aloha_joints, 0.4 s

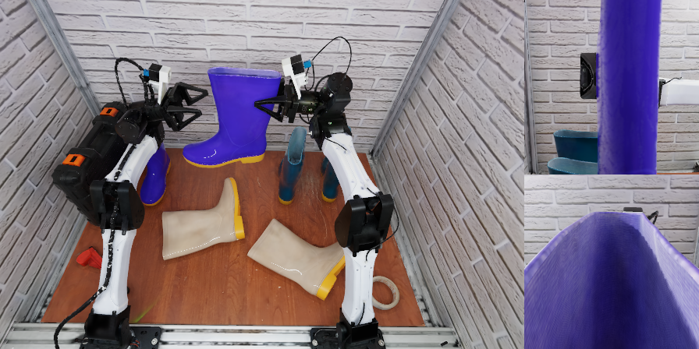R joints 10 125 129 24 -80 27, 467 -50 473, -2 100 9, 100 2 2, 51. L joints -4 145 143 85 76 -85, 485 108 440, -4 -97 24, -100 5 3, 89. Camera -111 -42 868, 64 -3 -77, 0 -100 4
[-0.069, 2.531, 2.497, 1.489, 1.330, -1.477, 0.95, 0.183, 2.174, 2.259, 0.426, -1.391, 0.471, 0.54]

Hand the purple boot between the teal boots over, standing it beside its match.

[-0.069, 2.531, 2.497, 1.489, 1.330, -1.477, 0.96, 0.186, 2.174, 2.258, 0.434, -1.322, 0.485, 0.11]
